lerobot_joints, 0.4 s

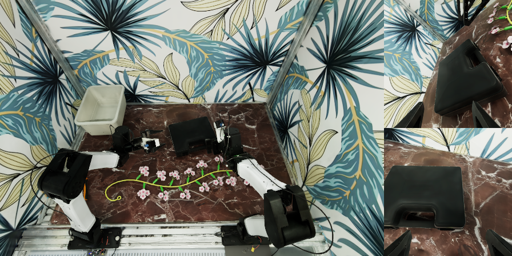R joints 12 77 41 3 -4 -3, 387 -205 141, 79 25 -56, 30 -95 0, 92. L joints -17 105 47 43 47 57, 397 54 140, 40 -90 -19, -71 -17 -69, 60. Camera -99 -74 880, 60 -2 -80, -2 -100 1
{"right_j1.pos": 12.5, "right_j2.pos": 77.5, "right_j3.pos": 41.1, "right_j4.pos": 3.1, "right_j5.pos": -3.8, "right_j6.pos": -2.9, "right_grip.pos": 98, "left_j1.pos": -16.9, "left_j2.pos": 105.5, "left_j3.pos": 47.3, "left_j4.pos": 42.7, "left_j5.pos": 47.4, "left_j6.pos": 56.8, "left_grip.pos": 64}

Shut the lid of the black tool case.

{"right_j1.pos": 12.4, "right_j2.pos": 77.5, "right_j3.pos": 40.8, "right_j4.pos": 3.1, "right_j5.pos": -3.8, "right_j6.pos": -2.7, "right_grip.pos": 98, "left_j1.pos": -16.9, "left_j2.pos": 105.5, "left_j3.pos": 47.3, "left_j4.pos": 42.7, "left_j5.pos": 47.4, "left_j6.pos": 56.8, "left_grip.pos": 66}
